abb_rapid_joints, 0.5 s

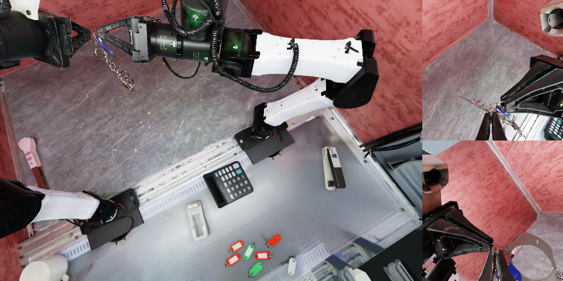R joints 54 61 59 10 -4 40, 212 8 434, 53 84 12, 70 -35 -63, 2. L joints -50 92 138 -87 -1 -1, 216 44 446, 49 -57 -66, -76 -65 0, 2. Camera -142 -30 714, 27 -12 -95, -47 -88 -2
T_ROB_R: MoveAbsJ [54.0,60.6,58.5,9.7,-4.4,40.5], vmax, fine, tool0;
T_ROB_R: g_MoveTo 1.8;
T_ROB_L: MoveAbsJ [-50.3,91.9,138.4,-87.0,-0.8,-0.6], vmax, fine, tool0;
T_ROB_L: g_MoveTo 1.6;

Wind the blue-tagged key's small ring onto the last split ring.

T_ROB_R: MoveAbsJ [53.4,62.1,59.3,10.6,-5.1,38.6], vmax, fine, tool0;
T_ROB_R: g_MoveTo 0.0;
T_ROB_L: g_MoveTo 0.0;
